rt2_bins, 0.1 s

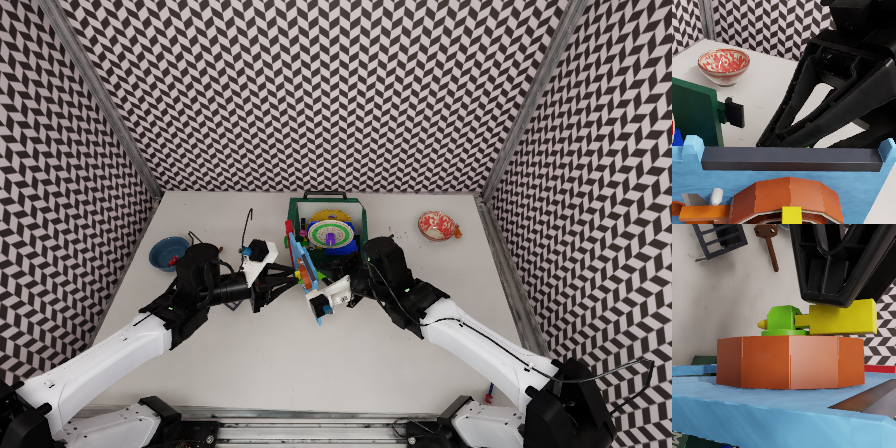R 286 -26 226, 48 76 -44, 46 21 86, 20. L 264 43 245, 35 -91 -23, -92 -38 6, 22. Camera -109 -52 870, 64 0 -77, 0 -100 0

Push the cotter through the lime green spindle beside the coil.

0 128 128 128 128 128 128 255 128 128 128 128 128 128 191
